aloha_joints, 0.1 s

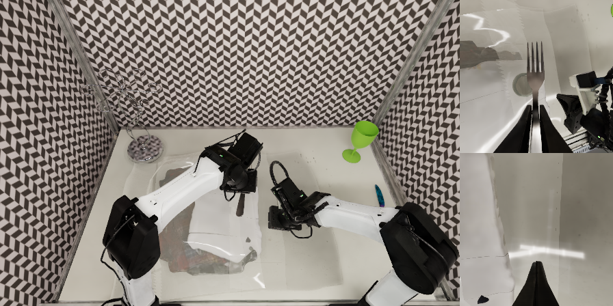R joints 38 95 52 -25 -4 41, 271 -77 38, 24 28 -93, 0 -96 -29, 0. L joints -41 104 93 -55 -3 -32, 331 27 171, 33 -23 -92, -18 -97 18, 11. Camera -109 67 878, 63 0 -78, 0 -100 0
[-0.723, 1.812, 1.622, -0.965, -0.052, -0.556, 0.11, 0.669, 1.665, 0.908, -0.431, -0.070, 0.711, 0.00]

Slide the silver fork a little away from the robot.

[-0.723, 1.812, 1.622, -0.965, -0.052, -0.556, 0.00, 0.678, 1.689, 0.910, -0.403, -0.075, 0.717, 0.00]
